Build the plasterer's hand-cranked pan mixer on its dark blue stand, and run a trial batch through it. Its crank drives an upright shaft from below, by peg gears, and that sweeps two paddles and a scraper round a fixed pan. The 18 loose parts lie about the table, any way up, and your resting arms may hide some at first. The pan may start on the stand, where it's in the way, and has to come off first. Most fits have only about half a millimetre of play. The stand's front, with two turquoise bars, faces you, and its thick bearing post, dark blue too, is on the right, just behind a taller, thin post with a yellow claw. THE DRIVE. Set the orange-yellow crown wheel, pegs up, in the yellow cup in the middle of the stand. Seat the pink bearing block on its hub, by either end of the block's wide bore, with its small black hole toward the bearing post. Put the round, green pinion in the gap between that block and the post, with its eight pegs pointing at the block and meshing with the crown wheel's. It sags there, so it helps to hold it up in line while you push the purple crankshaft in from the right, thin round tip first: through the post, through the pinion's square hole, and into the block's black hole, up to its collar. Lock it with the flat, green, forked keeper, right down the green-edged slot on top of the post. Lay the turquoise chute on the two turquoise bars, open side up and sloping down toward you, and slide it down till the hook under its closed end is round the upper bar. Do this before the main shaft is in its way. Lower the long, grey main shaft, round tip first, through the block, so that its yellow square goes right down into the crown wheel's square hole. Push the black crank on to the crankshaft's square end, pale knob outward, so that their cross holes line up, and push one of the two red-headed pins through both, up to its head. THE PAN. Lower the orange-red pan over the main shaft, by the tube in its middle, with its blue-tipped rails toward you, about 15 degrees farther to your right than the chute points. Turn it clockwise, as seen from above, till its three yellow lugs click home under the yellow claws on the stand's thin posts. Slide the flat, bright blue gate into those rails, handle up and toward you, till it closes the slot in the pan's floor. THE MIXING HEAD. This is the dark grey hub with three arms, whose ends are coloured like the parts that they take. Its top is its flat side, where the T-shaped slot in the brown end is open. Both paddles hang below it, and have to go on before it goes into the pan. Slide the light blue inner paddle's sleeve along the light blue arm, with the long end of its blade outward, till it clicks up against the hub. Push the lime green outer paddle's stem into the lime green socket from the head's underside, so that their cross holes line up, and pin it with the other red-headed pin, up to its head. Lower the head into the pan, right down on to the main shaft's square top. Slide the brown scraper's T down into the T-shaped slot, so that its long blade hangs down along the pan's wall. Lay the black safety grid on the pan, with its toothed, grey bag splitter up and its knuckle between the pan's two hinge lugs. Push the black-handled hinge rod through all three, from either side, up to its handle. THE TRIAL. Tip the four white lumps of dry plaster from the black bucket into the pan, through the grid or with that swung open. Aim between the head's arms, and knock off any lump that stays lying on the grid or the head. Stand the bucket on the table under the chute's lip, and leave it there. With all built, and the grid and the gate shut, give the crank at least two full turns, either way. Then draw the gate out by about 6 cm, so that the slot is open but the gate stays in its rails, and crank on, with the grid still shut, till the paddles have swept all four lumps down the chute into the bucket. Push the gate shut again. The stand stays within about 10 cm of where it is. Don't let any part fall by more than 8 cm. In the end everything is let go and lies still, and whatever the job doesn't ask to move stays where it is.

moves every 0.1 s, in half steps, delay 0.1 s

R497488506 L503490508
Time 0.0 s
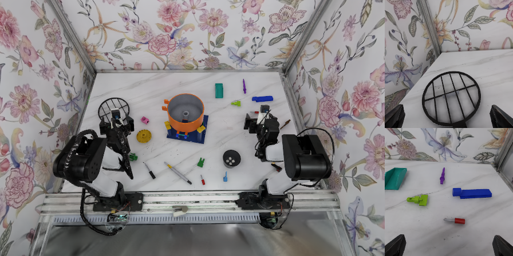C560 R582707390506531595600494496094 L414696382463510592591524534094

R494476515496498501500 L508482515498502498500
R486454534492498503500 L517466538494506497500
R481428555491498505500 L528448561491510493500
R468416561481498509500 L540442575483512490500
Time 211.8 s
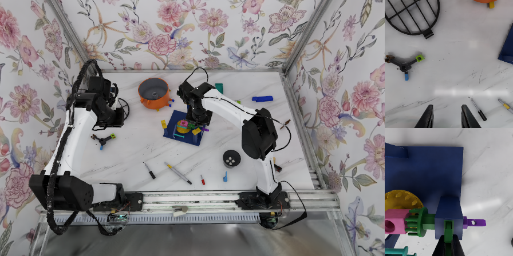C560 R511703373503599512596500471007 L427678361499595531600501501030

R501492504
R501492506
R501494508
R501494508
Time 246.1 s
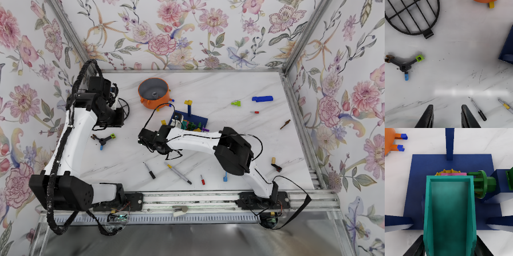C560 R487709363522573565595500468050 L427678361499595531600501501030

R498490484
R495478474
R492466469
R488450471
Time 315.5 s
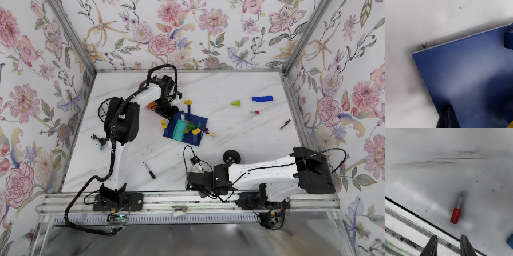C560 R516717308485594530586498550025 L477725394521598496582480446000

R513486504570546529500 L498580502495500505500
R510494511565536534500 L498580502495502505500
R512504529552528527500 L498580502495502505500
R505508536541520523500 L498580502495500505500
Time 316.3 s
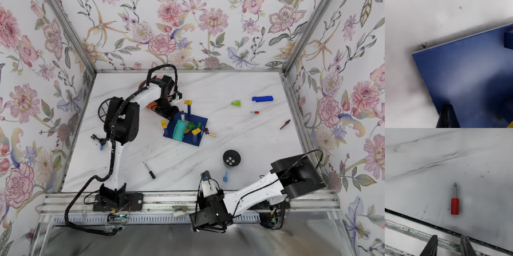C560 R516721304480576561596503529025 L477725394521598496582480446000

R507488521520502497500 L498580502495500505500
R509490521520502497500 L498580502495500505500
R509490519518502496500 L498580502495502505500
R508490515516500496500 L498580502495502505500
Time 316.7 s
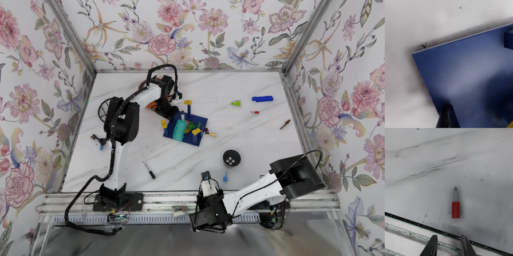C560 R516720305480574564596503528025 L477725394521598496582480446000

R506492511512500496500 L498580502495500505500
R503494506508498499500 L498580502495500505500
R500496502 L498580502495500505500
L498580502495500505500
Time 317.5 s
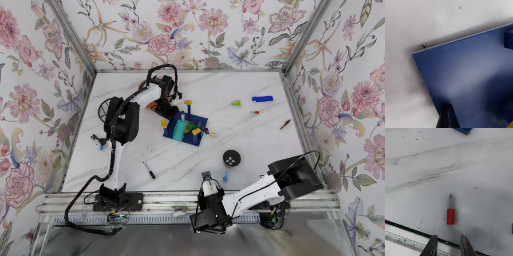C560 R517719307480570569596500528025 L477725394521598496582480446000

R494520517500500500511 L498580502495500505500
R492530527500502502506 L498580502495500505500
R488534534 L498580502495500505500
R484532532 L498580502495500505500
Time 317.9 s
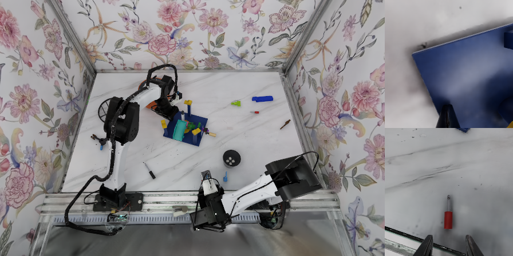C560 R517722309481570569596499527035 L477725394521598496582480446000

R479528527 L498580502495500505500
R478518515 L498580502495500505500
R481510509 L498580502495502505500
R484504504 L498580502495502505500
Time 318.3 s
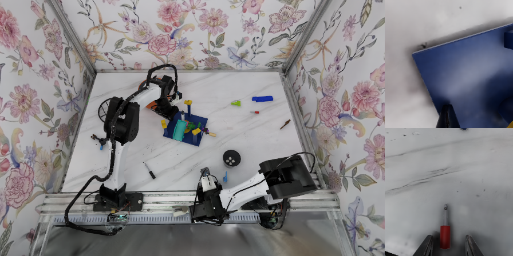C560 R516726313482570569596499527035 L477725394521598496582480446000

R490502503 L498580502495500505500
R495504505 L498580502495500505500
R497504504 L498580502495500505500
R497504504 L498580502495500505500
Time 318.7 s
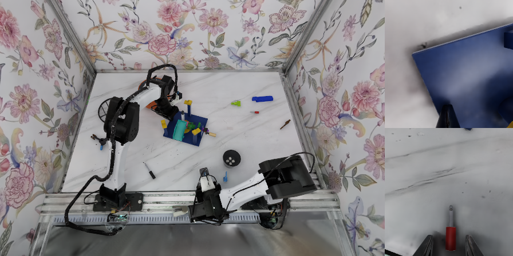C560 R515726313480570569596500528035 L477725394521598496582480446000

L498580502495500505500
L498580502495500505500
L498580502495502505500
L498580502495502505500
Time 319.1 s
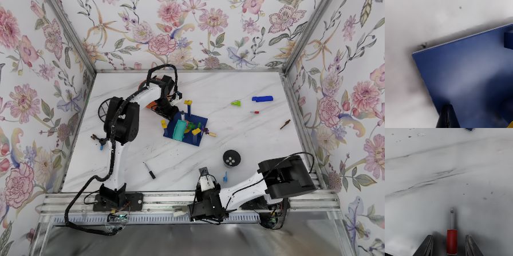C560 R514726313480570569596500528035 L477725394521598496582480446000

R502500500500500498464 L498580502495500505500
R502500500500500498464 L498580502495500505500
R502500500500500500486 L498580502495500505500
R502500500500500500491 L498580502495500505500
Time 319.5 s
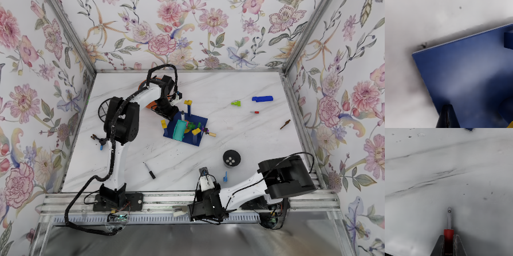C560 R514726313480570569596500528010 L477725394521598496582480446000

R502500500500500500491 L498580502495500505500
R502500500500500500491 L498580502495500505500
L498580502495502505500
L498580502495502505500
L498580502495500505500
L498580502495500505500
L498580502495500505500
L498580502495500505500
L498580502495500505500
L498580502495500505500
R500482498 L498580502495502505500
R500464498 L498580502495502505500
R493444507499504506491 L498580502495500505500
R479430513500508514491 L498580502495500505500
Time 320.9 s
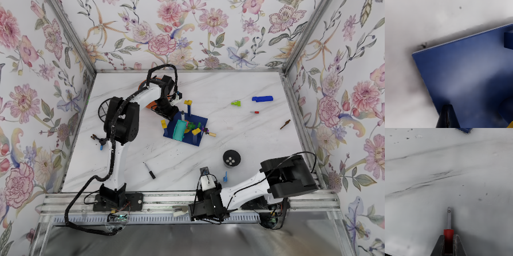C560 R516725314481569569596499528010 L477725394521598496582480446000

R463440543500524534491 L498580502495500505500
R455454569503536550491 L498580502495500505500
R457472599507548566491 L498580502495500505500
R454476613510552577491 L498580502495502505500
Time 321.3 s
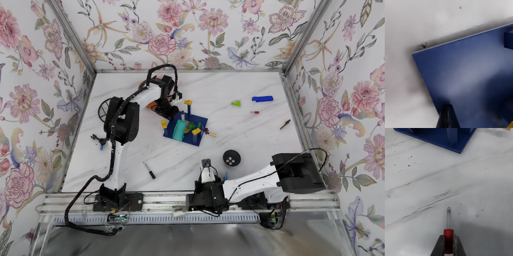C560 R513718321481567571598512515010 L477725394521598496582480446000

R470480625513552581491 L498580502495500505500
R475476630517550581491 L498580502495500505500
R484466621520540572491 L498580502495500505500
R484458609520530562491 L498580502495500505500
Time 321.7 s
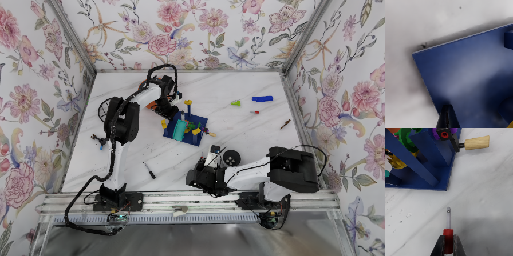C560 R514719338483560578592538491010 L477725394521598496582480446000

R485454589518516548491 L498580502495500505500
R485456571517506534491 L498580502495500505500
R481464553511498523491 L498580502495502505500
R477470541508494517491 L498580502495502505500
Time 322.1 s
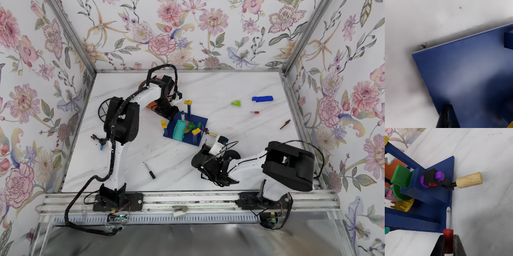C560 R517716354486549586579558480010 L477725394521598496582480446000

R473476526506492513491 L498580502495500505500
R472482514504490512491 L498580502495500505500
R473486506503490510491 L498580502495500505500
R476488505501492510491 L498580502495500505500
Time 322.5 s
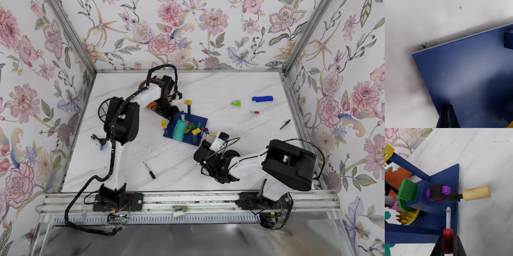C560 R517714357484547587578560482010 L477725394521598496582480446000

R478488505501494508491 L498580502495500505500
R478488505501494508491 L498580502495500505500
R480488505503496508491 L498580502495502505500
R485490506503498508491 L498580502495502505500
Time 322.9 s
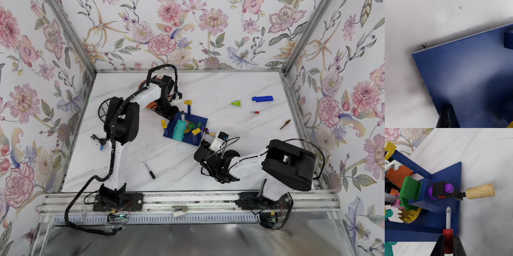C560 R516714357482547586577561483010 L477725394521598496582480446000

R489492506503498506491 L498580502495500505500
R492492503 L498580502495500505500
R494494503 L498580502495500505500
R496496501 L498580502495500505500
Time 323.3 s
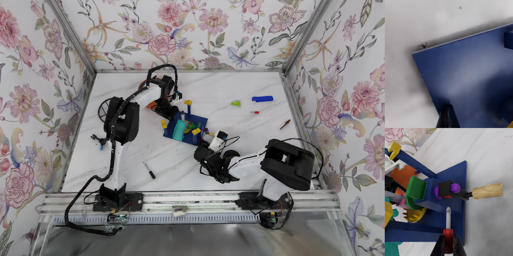C560 R514713358480546586576563484010 L477725394521598496582480446000

R498496500 L498580502495500505500
L498580502495500505500
L498580502495502505500
L498580502495502505500
L498580502495500505500
L498580502495500505500
L498580502495500505500
R500500500502504500491 L498580502495500505500
R500498502504506499491 L498580502495500505500
R504498503506508499491 L498580502495500505500
R511500505508512499491 L498580502495502505500
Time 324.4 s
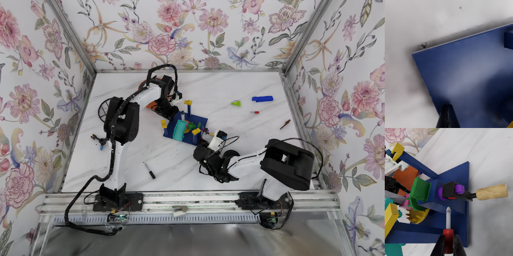C560 R513713359480545587576564485010 L477725394521598496582480446000

R511500505508512501491 L498580502495502505500
R509498505508512503491 L498580502495500505500
R506498503506510503491 L498580502495500505500
R504496501504508503491 L498580502495500505500
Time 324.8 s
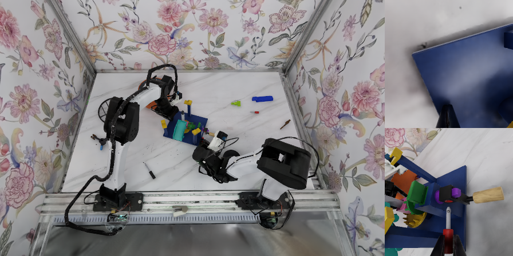C560 R514713359483543589576563484010 L477725394521598496582480446000

R504496499504506503491 L498580502495500505500
R502498500 L498580502495500505500
R504500499 L498580502495500505500
R504502499 L498580502495502505500
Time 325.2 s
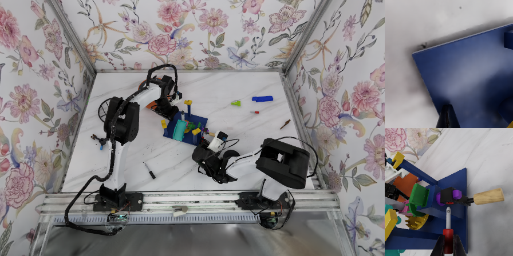C560 R514712359485541590574565483010 L477725394521598496582480446000

R504502499 L498580502495502505500
L498580502495500505500
R502504498 L498580502495500505500
R502504498 L498580502495500505500
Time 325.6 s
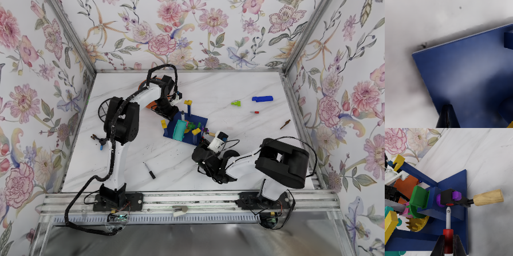C560 R515712360485540590574565483010 L477725394521598496582480446000

R502504498 L498580502495500505500
R502504500 L498580502495500505500
R502504500 L498580502495502505500
R502504500 L498580502495502505500
R502504500 L498580502495500505500
R502504500 L498580502495500505500
L498580502495500505500
L498580502495500505500
L498580502495500505500
R504502503 L498580502495500505500
R505502507 L498580502495502505500
R503500510 L498580502495502505500
R501498510 L498580502495500505500
R499498510 L498580502495500505500
R497500508 L498580502495500505500
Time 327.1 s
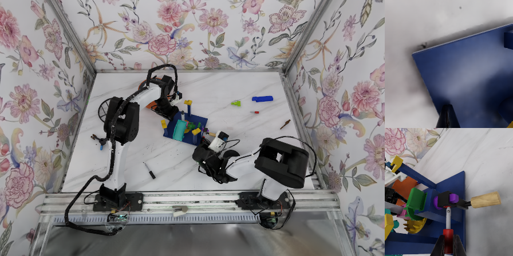C560 R515712360486540590574565482010 L477725394521598496582480446000

R497500510 L498580502495500505500
R497500510 L498580502495500505500
R499498510 L498580502495500505500
R499498506 L498580502495502505500
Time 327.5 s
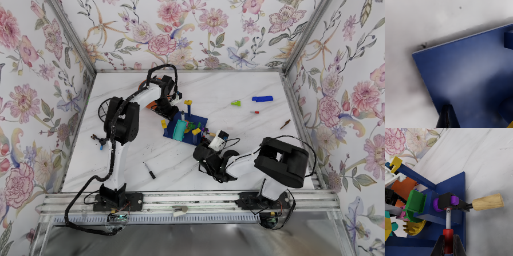C560 R516713361486540590574565483010 L477725394521598496582480446000

R496498503 L498580502495502505500
R496498503 L498580502495500505500
R496498503 L498580502495500505500
R496498503 L498580502495500505500
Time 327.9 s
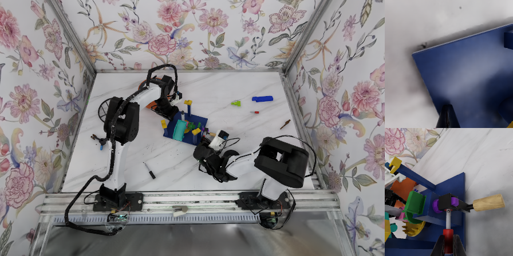C560 R516713362486541590575564483010 L477725394521598496582480446000

R496498503 L498580502495500505500
L498580502495500505500
L498580502495500505500
L498580502495502505500
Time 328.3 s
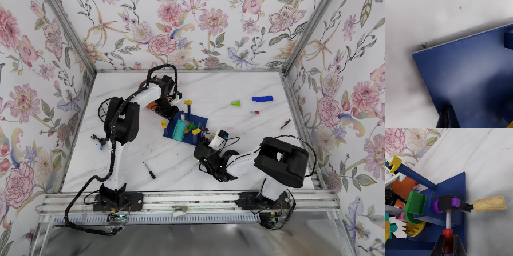C560 R516713362485541590575564483010 L477725394521598496582480446000

R501498506 L498580502495502505500
R504496512 L498580502495500505500
R503496510 L498580502495500505500
R506496513 L498580502495500505500
R508496515 L498580502495500505500
R506496513 L498580502495500505500
